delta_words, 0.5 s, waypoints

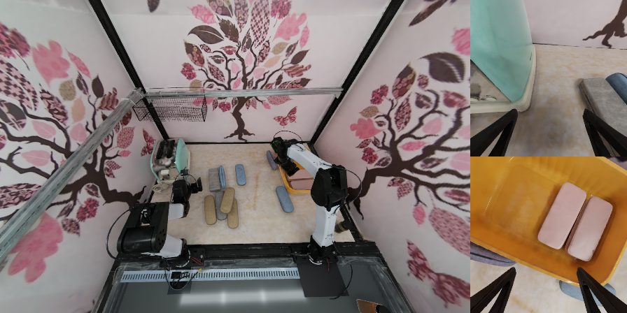R 308 686 478, 38 91 16, 48 -5 -88, 92. L -267 730 426, -4 43 90, 100 -4 6, 94. Camera 801, 0 77 64, 100 1 0

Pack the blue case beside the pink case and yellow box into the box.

R left 179 up 6 away 2 tipaway 2 ccw 45 tipleft 2 open 1 L right 0
